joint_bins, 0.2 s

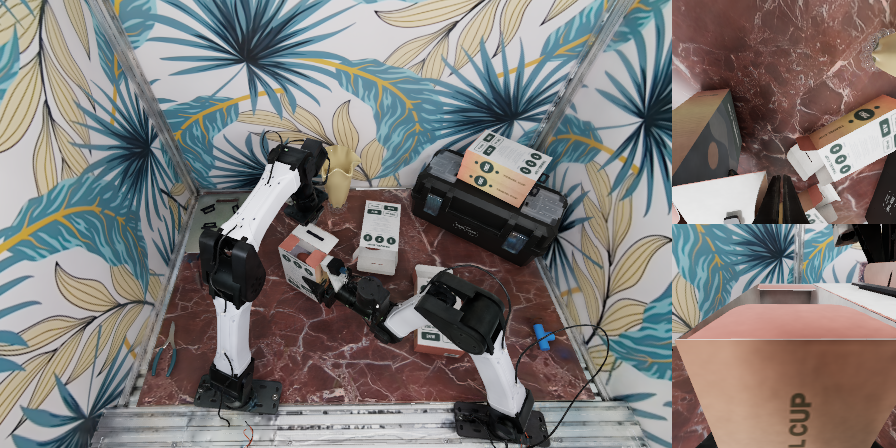R joints 56 126 53 74 -3 -2, 290 160 116, 50 86 -2, 86 -50 -1, 56. L joints -17 115 119 -84 4 -75, 397 174 196, 14 -9 -99, 84 -52 17, 2. Camera -135 55 883, 61 6 -79, 10 -100 0

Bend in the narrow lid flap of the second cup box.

128 128 128 128 128 128 155 128 127 126 130 128 128 3
